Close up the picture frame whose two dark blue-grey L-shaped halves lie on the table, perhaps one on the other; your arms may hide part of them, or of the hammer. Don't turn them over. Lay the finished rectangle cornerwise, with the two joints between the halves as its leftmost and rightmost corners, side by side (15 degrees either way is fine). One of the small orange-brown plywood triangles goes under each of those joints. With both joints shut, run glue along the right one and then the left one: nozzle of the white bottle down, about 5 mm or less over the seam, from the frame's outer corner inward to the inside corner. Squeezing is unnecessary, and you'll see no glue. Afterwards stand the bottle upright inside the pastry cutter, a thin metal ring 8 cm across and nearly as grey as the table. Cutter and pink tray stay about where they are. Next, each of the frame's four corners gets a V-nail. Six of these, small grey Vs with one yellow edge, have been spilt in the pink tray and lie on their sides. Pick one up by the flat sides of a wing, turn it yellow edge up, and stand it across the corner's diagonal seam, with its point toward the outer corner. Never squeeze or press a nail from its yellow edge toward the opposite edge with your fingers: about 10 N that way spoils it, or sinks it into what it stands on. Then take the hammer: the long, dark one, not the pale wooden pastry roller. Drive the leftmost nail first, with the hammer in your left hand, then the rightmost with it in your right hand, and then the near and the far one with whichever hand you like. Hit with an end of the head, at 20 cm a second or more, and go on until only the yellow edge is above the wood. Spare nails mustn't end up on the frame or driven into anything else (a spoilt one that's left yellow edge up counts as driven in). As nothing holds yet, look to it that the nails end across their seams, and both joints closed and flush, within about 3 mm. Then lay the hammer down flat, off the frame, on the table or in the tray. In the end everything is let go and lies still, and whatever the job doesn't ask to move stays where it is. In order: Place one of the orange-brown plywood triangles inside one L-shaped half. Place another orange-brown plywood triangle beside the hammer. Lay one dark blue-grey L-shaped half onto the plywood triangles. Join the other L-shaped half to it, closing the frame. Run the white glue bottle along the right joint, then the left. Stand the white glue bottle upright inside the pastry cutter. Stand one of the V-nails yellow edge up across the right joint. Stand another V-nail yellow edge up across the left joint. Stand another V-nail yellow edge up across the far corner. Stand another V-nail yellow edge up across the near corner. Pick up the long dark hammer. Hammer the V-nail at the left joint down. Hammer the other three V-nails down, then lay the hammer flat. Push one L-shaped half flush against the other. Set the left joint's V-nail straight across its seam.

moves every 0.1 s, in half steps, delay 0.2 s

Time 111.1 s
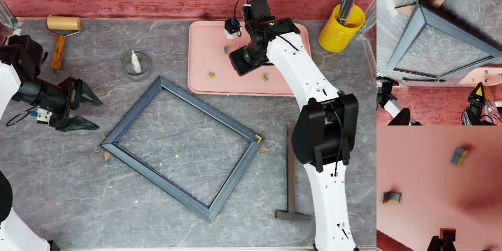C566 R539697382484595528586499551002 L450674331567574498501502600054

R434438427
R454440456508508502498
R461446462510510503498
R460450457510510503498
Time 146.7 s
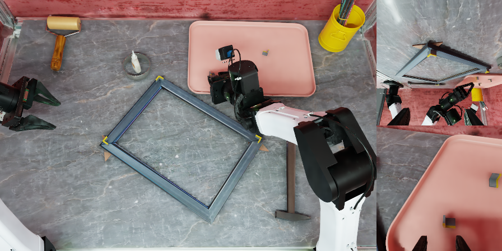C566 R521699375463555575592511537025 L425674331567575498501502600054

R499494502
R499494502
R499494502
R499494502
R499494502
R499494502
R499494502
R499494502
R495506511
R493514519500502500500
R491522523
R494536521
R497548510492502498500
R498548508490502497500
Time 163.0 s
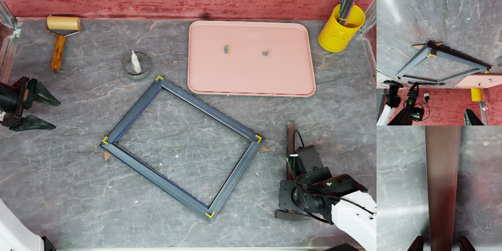C566 R568707290502598518599500486032 L425674331567575498501502600054

hold
hold
R499502498499500502467
R499502498499500502467
R501502496500500500481
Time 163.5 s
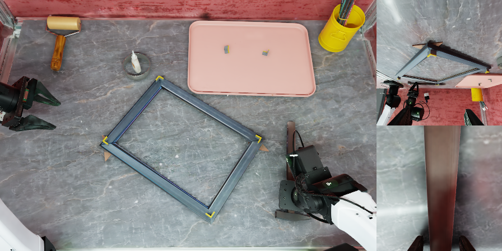C566 R568707290502598518599500486026 L425674331567575498501502600054

R501502496498500499481
R501502496498500499481
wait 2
R501474496
R501444496
R500416500
R498394508
R496388513505500504490
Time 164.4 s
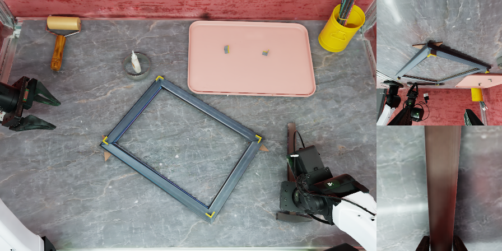C566 R568705289503599515599499487020 L425674331567575498501502600054

R498390508
R500422500
R499452498
R499474498
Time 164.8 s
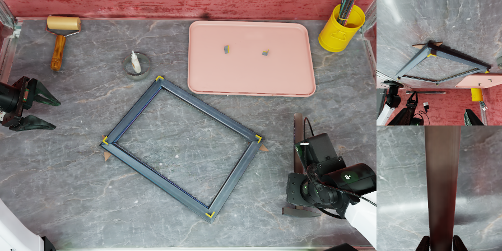C566 R568691290502599516599500486020 L425674331567575498501502600054

R496476505
R495476511508500502490
R493474517510500503490
R493476517510500503490
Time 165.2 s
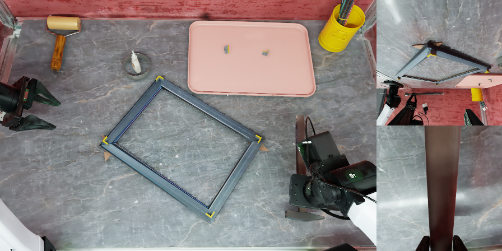C566 R568689288503599513599499486020 L425674331567575498501502600054

R494480515508500502490
R498490508
hold
hold
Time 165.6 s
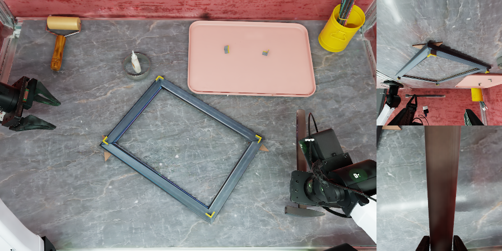C566 R568687290502599516599500486020 L425674331567575498501502600054

hold
R456480516516486501490
R413460534531472501490
R380442549545460502490
R376434564555464505490
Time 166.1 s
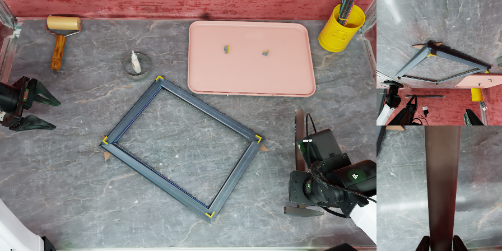C566 R565686290502598518600500492020 L425674331567575498501502600054

R389440568557470504490
R399446569557470504490
R414452567559470504490
R423450565563466505490
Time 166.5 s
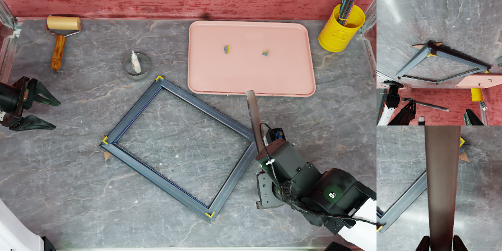C566 R545677295491592538598502519020 L425674331567575498501502600054

R434454558565462504490
R446462549565458504490
R454462545567456505490
R452456545569456505490
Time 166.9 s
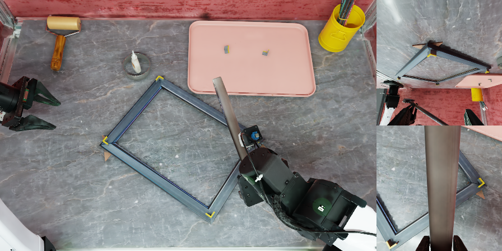C566 R534673300479580556592497539020 L425674331567575498501502600054

R446450543571454508490
R442442542572452510490
R441438539571450512490 L531486486515514492500
R436432536570448516490 L563472474530526484500
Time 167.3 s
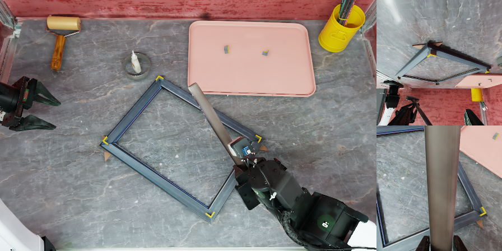C566 R530674303466566567580484557020 L425674331567575498501502600054

R436428536572448518490 L589456465542534477500
R435422531574446519490 L603440467555540474500
R434420527574444519490 L604436471560540471500
R435416523576442520490 L601440473561540470500
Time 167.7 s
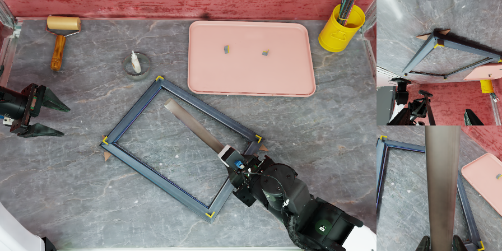C566 R525673306449550570564469570020 L433672326571570496512493599054

R437414517577440520490 L601444473559540467495
R438410512579440523490 L601444473561540468495
R438408505579438523490 L601440473562540466500
R442406500581436523490 L601438473562540466500
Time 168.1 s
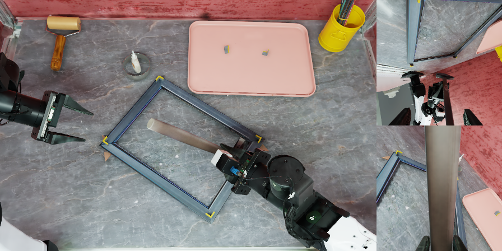C566 R519672311431535564547454575020 L449664319579561496529467590051

R445404495583436522490 L601438473562538466500
R449402490585436522490 L602440471560538463500
R449396490587436523490 L600438470560538463500
R451392490589436523490 L599438472560538463500
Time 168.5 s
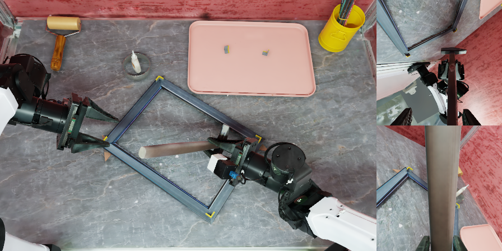C566 R512671314415520549528439574020 L465657313586550492540442571049

R460404487581444521490 L598448476555532466500
R471420479572450516490 L595458479549526468500
R480438476561460513490 L581474492534514476500
R487452480549470512490 L569482505524506482500
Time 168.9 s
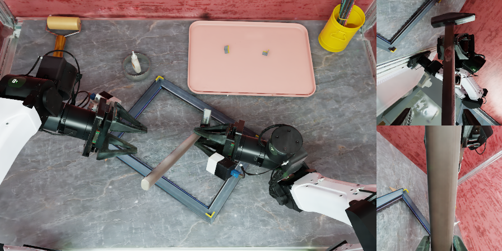C566 R504663316404503527514421560020 L481651306590541485543422545049

R494466484537480510490 L552486513516500486500
R501474488527488508490 L542488514514498487500
R504478493521494508490 L525484513513498489500
R505480497519498507490 L515482513513498491500
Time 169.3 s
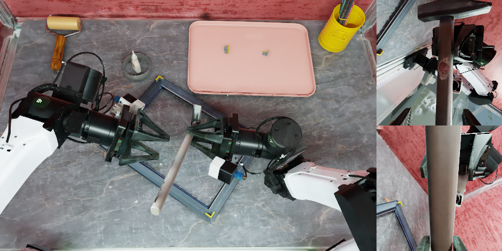C566 R502659314401497512509413549020 L491652304591537483541417538049

R504480499517500507490 L509480511514498494500
R504482501515500506490 L507482506512500493500
R504484501513500506490 L505484504512500495500
R502486501511500505490 L505486504512502495500
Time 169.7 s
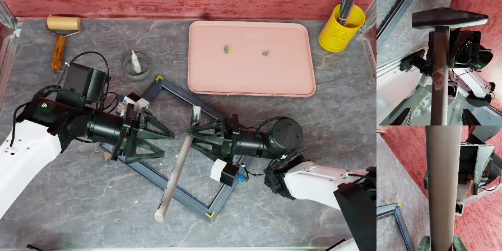C566 R502658313401496510508412546020 L493651305592536484539416539049

R502490501507502504490 L506488502509502496500
R501492498 L504492501507502496500
L502494501505500497500
hold
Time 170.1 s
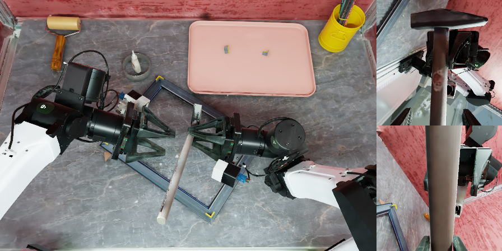C566 R502656313401493509510410542020 L493650305593535485538415536049

hold
hold
hold
hold
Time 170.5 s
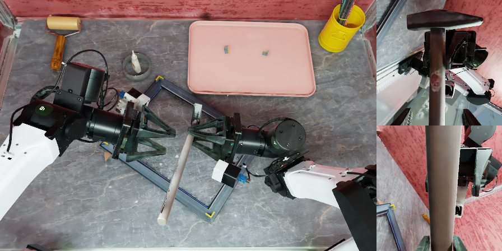C566 R502656313401492509511409541020 L493649305593534486537413534049

L516508496
L529512492499500498500
L538512492
L534506499504498495500
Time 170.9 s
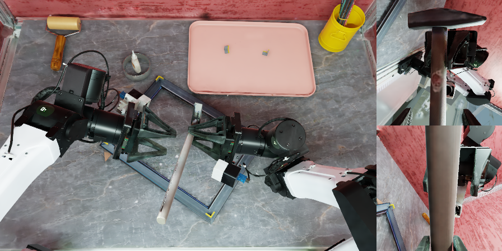C566 R502656314401492510511409541020 L494650304593534485537414535049

L526498510505494495500
L521498512507494498500
L520498512506494500500
L520498512506496500500
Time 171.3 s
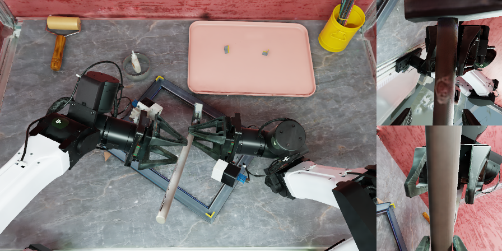C566 R502656314401493510511410541020 L499653302593532483536414536049

L518504509504496501500
L518506509504496501500
L514508510504494501500
L509508511501494502500
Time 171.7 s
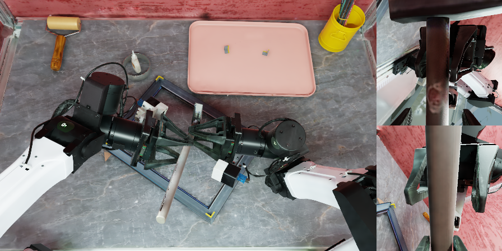C566 R502656314401493510511410542020 L502652302594531483535413534049

L505506512501494502500
L503504511
L501504511
L501504511
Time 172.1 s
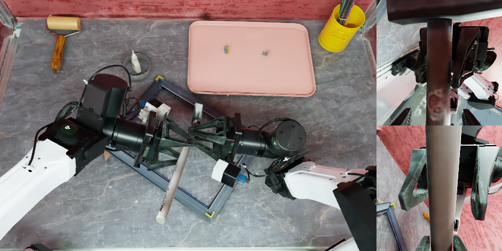C566 R502656314401493510511410542020 L503652302594531484535413535049

L502504509
L500504506
L501502504
hold
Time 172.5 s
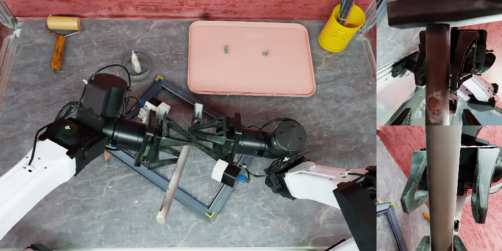C566 R502656314401493510511410542020 L504653303594532485535413535049

hold
L502502501500500500460
L502502501500500500460
L502502501500502500471
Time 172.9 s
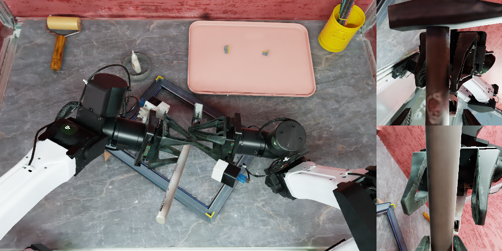C566 R502656314401493510511410542020 L504653303594532486535413534040

L500500500500502500479
L500500500500502500479
L500500500500500500479
hold
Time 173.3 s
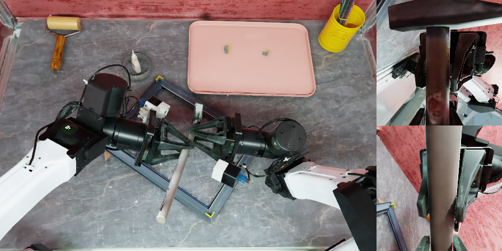C566 R502656314401493511511410542020 L504653303594532486535413535022

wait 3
R500500500502498501536
R500500500502498501536
R500500500500498500529
R498510501 L501486498505502495490
R498514501493498496500 L501480498508504494490
R498514501493498496500 L502480499508504494490
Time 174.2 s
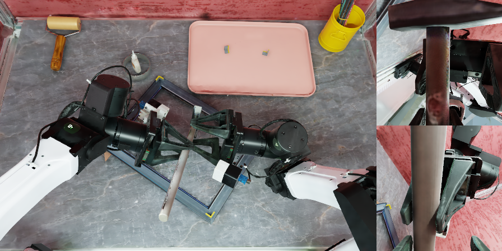C566 R502654314401491510513409539055 L503656303593534486537415538022

R499514502493500496500 L501480498508504494490
R532516499495500496500 L490478499508504494490
R562518495 L479476500506504493490
R581518492490500499500 L448486508516498496490
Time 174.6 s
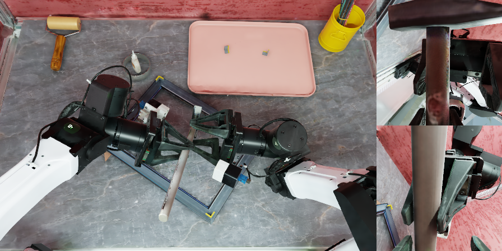C566 R502655313401492510512409540055 L503656303593534486537415537022

R580512483487498501500 L418496516526494497490
R547502482469498506500 L386516520542488499490
R523500486454500508500 L368540512549486502490
R507502491441502510500 L360560495550486506490
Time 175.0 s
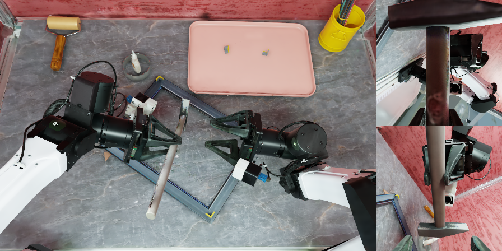C566 R514658315401493513512411544055 L495654307594534493535411530022

R503506497433504510500 L363564484554488509490
R503508503426508512500 L374558468559492513490
R504510507423512513500 L384552456561494513490
R502510507422512517500 L405548448559496513490
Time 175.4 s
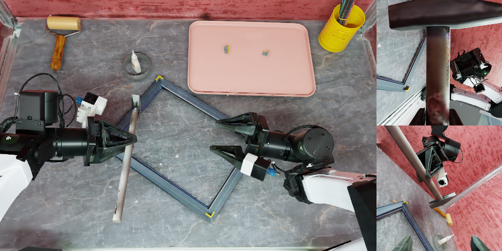C566 R516657313401492514515425564055 L471664311591539517537408512022

R502512507422514519500 L424548445555496512490
R502508507423514522500 L461548454536504504490
R504504507424516524500 L489546466521508498490
R504498507428516525500 L506540479510510493490
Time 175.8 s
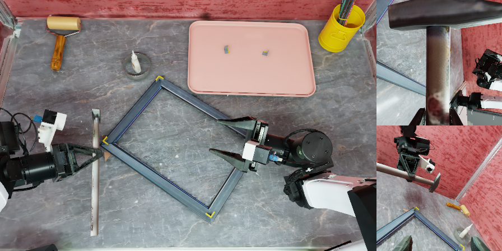C566 R515659314403492521522453585055 L452673306583541537548413491022

R506498508430516526500 L511536484505508491490
R506496508430516526496 L512526489501506488490
R506500508428516525500 L510518493501504488490
R506502508426516525500 L509508492499504487490
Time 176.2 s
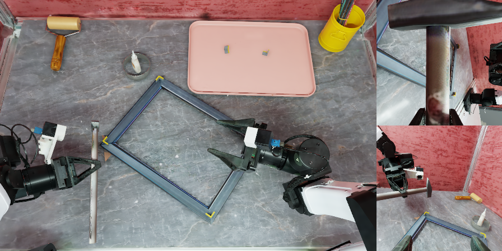C566 R515659314405491529530487594055 L451680304583542537550415483022

R505508510425516522500 L509502490498502487490
R507512510425516522500 L510498488496502486490
R507516510423516522500 L512496487496502486490
R508520509423516522500 L513496485494502486490
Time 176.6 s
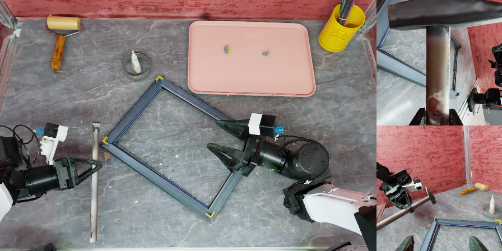C566 R515658314408491537535520592052 L451683305583542538551416481022

R506522508423516522500 L511496484494502486490
R506524508423516522500 L510496486494502486490
R506526508422516519500 L507496490495502490490
R508524509424516520500 L507500491494502492490
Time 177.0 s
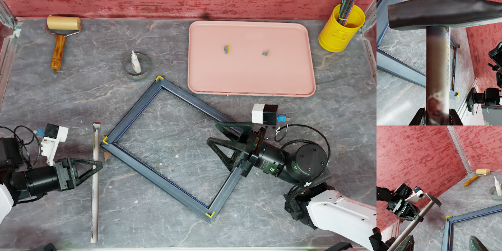C566 R515657315410495544535553577052 L451682304584539538549415480022

R508520509424516520500 L504500495
R505518510432514518500
R503512511441512516500
R501508511454510514500
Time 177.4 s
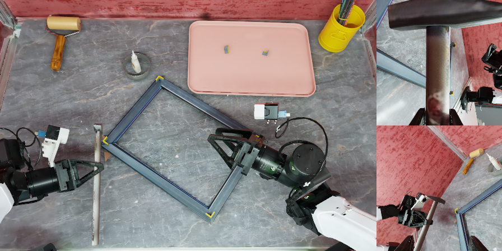C566 R515659314413503550532579551052 L452682303586537536545412482022

R502506509463510512500
R500500506479508509500
R501496504488506505500
R501490504497504503500
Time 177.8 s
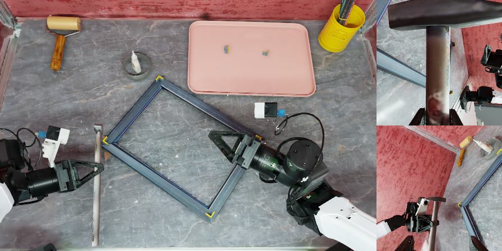C566 R516661315415510552529591530052 L453682303586537536545412482022

R501488504
R500486506503504503500
R500486506505504504500
R501486504505502504500
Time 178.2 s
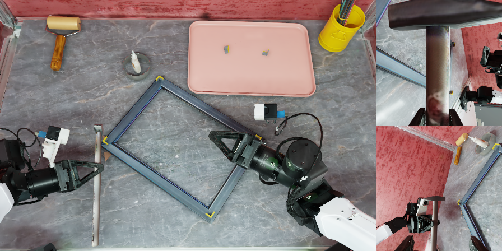C566 R516662315415512552529593525052 L453682303586537536545412483022

R499488502
R499488502
R499490502
R499494502
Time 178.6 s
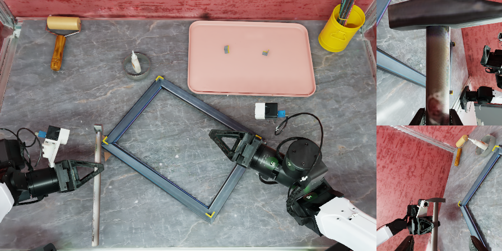C566 R516662315416512553528593525052 L453682303586537536545412483022

hold
hold
hold
R500504500
